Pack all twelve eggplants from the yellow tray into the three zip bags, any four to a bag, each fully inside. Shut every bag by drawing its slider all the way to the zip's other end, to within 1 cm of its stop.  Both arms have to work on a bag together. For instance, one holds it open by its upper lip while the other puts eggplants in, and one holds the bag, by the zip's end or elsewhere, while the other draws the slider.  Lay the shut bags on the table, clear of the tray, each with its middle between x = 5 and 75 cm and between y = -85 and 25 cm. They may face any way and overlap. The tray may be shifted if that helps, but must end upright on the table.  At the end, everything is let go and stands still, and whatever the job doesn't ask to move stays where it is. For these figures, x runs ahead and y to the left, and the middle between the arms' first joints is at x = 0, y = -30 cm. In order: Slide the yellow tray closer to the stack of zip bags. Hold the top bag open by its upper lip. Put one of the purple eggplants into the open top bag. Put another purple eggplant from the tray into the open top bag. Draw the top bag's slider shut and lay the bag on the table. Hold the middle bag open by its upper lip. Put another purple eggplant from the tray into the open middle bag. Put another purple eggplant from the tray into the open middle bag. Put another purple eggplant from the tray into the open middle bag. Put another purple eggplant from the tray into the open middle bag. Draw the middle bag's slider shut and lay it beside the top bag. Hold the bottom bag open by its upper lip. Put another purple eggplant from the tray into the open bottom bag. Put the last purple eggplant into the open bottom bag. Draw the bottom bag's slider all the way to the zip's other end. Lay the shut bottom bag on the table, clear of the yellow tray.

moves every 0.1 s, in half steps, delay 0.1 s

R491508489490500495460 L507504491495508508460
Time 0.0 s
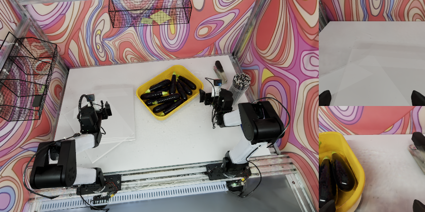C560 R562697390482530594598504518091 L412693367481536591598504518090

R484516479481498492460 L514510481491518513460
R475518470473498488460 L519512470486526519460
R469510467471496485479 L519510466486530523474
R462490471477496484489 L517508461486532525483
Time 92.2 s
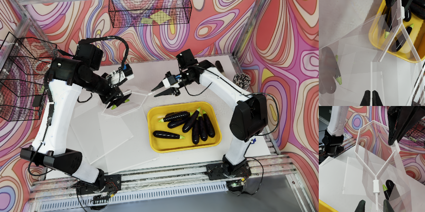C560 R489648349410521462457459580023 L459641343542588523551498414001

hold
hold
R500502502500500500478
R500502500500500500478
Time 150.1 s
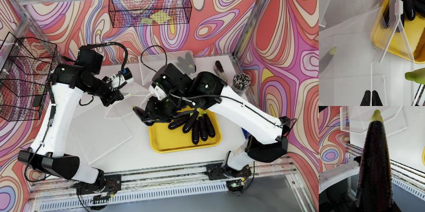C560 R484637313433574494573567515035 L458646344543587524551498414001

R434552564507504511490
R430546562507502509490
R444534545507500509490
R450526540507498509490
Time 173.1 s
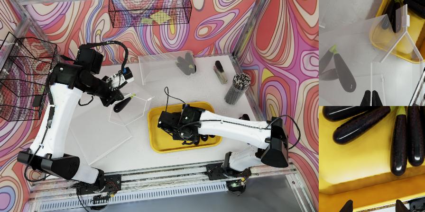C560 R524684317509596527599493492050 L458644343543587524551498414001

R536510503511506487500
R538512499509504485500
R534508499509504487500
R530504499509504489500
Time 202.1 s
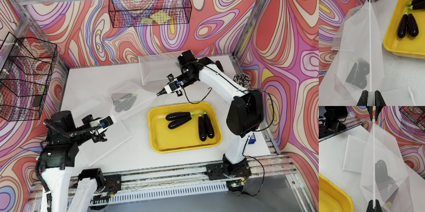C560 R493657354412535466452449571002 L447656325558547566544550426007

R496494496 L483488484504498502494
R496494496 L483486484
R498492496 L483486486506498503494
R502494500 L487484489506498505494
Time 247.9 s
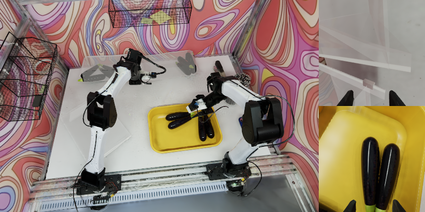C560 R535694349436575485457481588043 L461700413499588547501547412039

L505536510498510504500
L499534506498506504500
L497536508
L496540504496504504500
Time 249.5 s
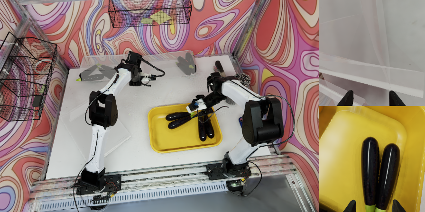C560 R535694349436575485457481588043 L461707416501589546497546411039

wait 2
L494502497
L488504497
L482504498
L484498501
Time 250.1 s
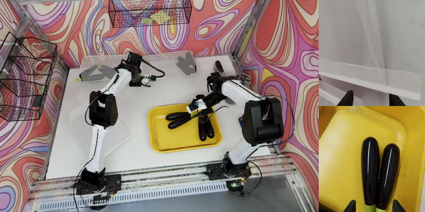C560 R535694349436575485457481588043 L460708415501589545497545411039

L490490505
L495486506
L499484506
L499484506
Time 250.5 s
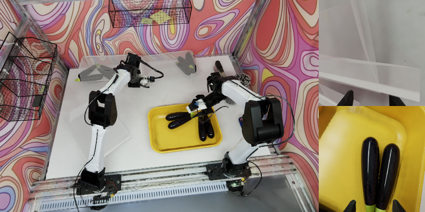C560 R535694349436575485457481588043 L458709414500590544496544410039

L500484504
L500484504
L500484504
L500482504
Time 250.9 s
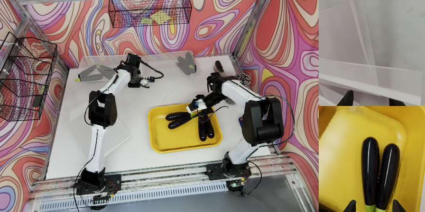C560 R535694349436575485457481588043 L458710415500590544496544410039

L500482504
L500482502
L502482502
L502484502
L502486502
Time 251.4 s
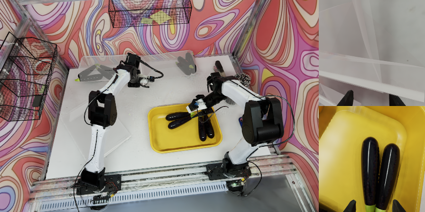C560 R535694349436575485457481588043 L458709415500589545497545411039

L502492500
L502494500
hold
hold
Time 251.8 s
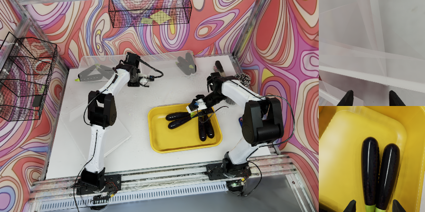C560 R534694349436575485457481588043 L458708415500589546497546411039

hold
L502500500500502500479
L502500500500500500479
L502500500500500500488
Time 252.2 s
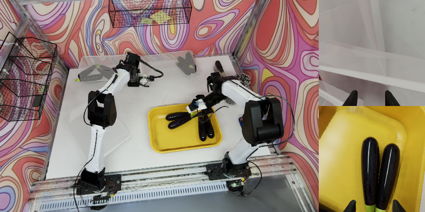C560 R534694349436575485457481588043 L458708415500589545497545411025

L502498504
L502498504
L502498504
L502498504
L502498504
L502498504
L502498504
L502498504
L502498504
hold
L500498504
L500498504
L500498504
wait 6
L502498502500500498505
L502498502500500498505
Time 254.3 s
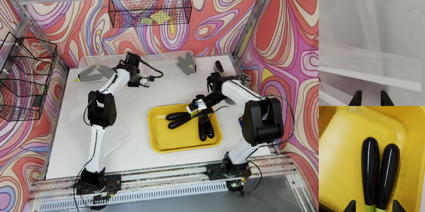C560 R534694349436575485457481588043 L458708415500589545497545411021

hold
L500504498
L500504498
L500504498
L505498490
L511490485496498502500
L513462465498496500500
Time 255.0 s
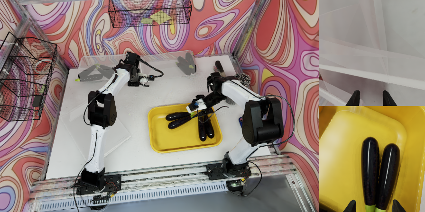C560 R534694349436575485457481588043 L458707415501589546497546411025

L509434449
L505418420502490500500
L497414401502484500500
L486448388500480502500
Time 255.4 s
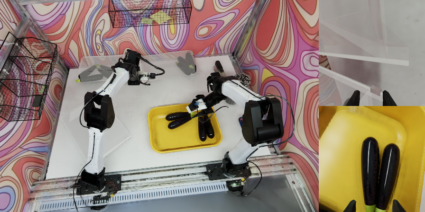C560 R534694349436575485457481588043 L460696410500587550501550413025

L477480394498480502500
L474510403494480503500
L470526405492480503500
L470524405492480503500
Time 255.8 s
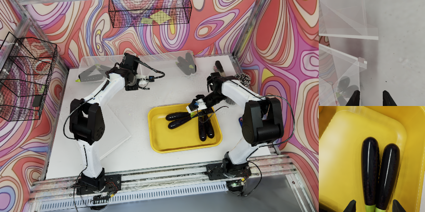C560 R534694349436575485457481588043 L458688396497585553508553415025

L471522401494482503500
L471518401494482503500
L471520399494482503500
L469526399494482503500
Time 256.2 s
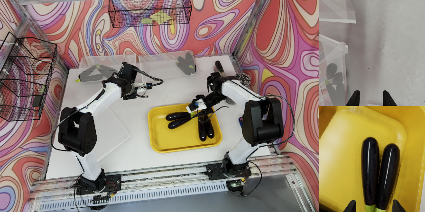C560 R534694349436575485457481588043 L455688382493585553515553417025

L467530397492482505500
L465532395492482505500
L465532395492480505500
L461534392492480505500
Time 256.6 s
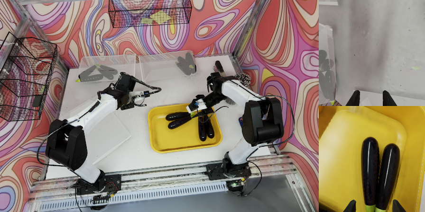C560 R534694349436575485457481588043 L452689369490584553522554418025

L461536392491480507500
L459536392489480507500
L457536390489480507500
L454538386487480509500
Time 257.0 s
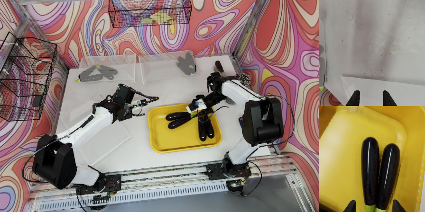C560 R534694349436575485457481588043 L449690356487583554529555422025

L452540383485480511500
L450542381485480513500
L448542381485478513500
L444542379485478515500
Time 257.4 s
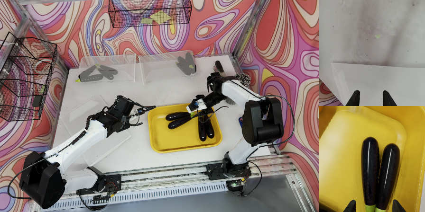C560 R534694349436575485457481588043 L446690342484583554535556425025

L442540379485476515500
L438538378485476515500
L436538378484476517500
L434536378484476519500
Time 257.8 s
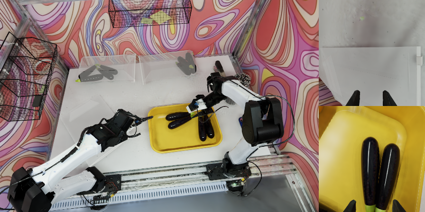C560 R534694349436575485457481588043 L443691328482582554542556429025

L434534382486476519500
L431532392486476521500
L431528416488478523500
L432524428488480525500
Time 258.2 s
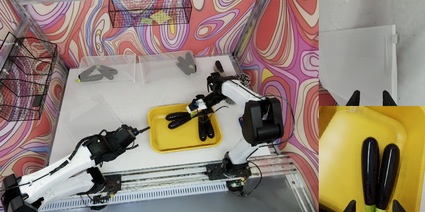C560 R534694349436575485457481588043 L442693315481583552548554431025

L437522434490484525500
L441522439492488525500
L441520445492490525500
L438518454492488525500
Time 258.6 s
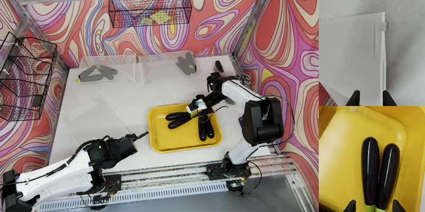C560 R534694349436575485457481588043 L441693308480584550552553432025

L439514461494490526500
L441514463494492528500
L443514463494494528500
L441514465494494528500
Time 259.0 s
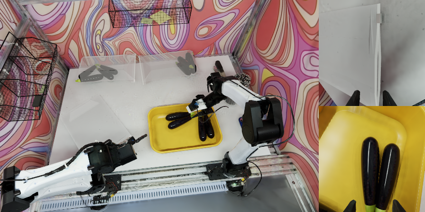C560 R534694349436575485457481588043 L440694304479584550554552434025

L440514471494494528500
L442514477494496528500
L443512481493496530500
L447512483493498530500
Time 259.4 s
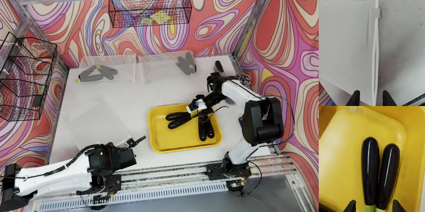C560 R534694349436575485457481588043 L439694302479584549556552435025

L447512483493500530500
L449512485494500528500
L453508488494500526500
L465502491496500520500
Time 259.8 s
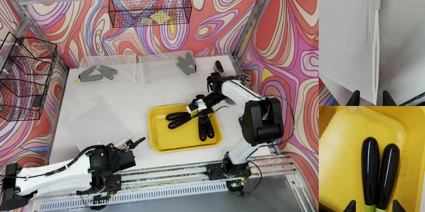C560 R534694349436575485457481588043 L437695300475584548554553435025

L476498496499500514500
L484498499499502510500
L492498499
hold
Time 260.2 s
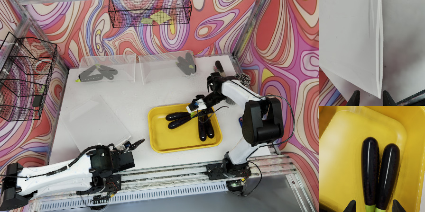C560 R534694349436575485457481588043 L433695299469583547550556434025

hold
hold
hold
L511528511503500494500
L520554520505500488500
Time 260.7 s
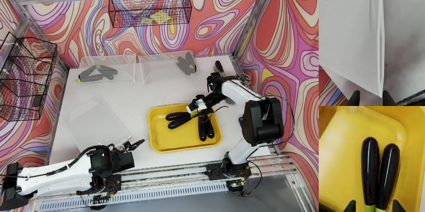C560 R534694349436575485457481588043 L433695299468582547549557434025

L526556520505500486500
L526562524505502486500
L526568528505504488500
L505562539505508492500
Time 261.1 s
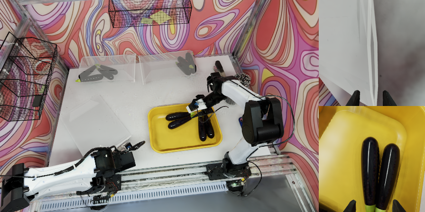C560 R534694349436575485457481588043 L432705301468582547549557434025

L496542550505512494500
L495522558507512491500
L499514558507514491500
L503506554509518491500
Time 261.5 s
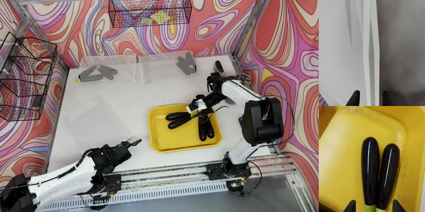C560 R534694349436575485457481588043 L427713305467583546551556435025

L512500549509520489500
L520498548512524483500
L522500546512526481500
L524498548516528479500
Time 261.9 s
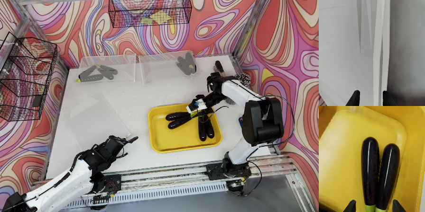C560 R534694349436575485457481588043 L424714311470581550549558435025

L526496548516530477500
L528494551518532477500
L528494551518532475500
L528492551520534476500
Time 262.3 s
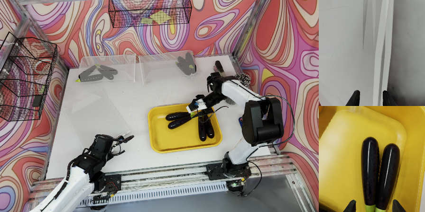C560 R534694349436575485457481588043 L422713316478579557550560437025

L528490551522534476500
L526490546520534478500
L524492542520532482500
L525492536518528483500
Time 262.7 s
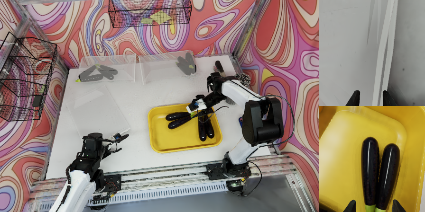C560 R534694349436575485457481588043 L421713322488576564551560438025

L521494530515524485500
L518496526511520487500
L512500521511516487500
L510502521509514489500
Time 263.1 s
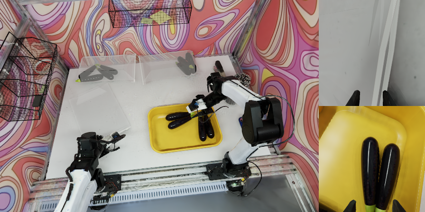C560 R534694349436575485457481588043 L420713325494573568550561439025

L511502515509514491500
L515502509505512492500
L516502503505512492500
L516502503503510492500
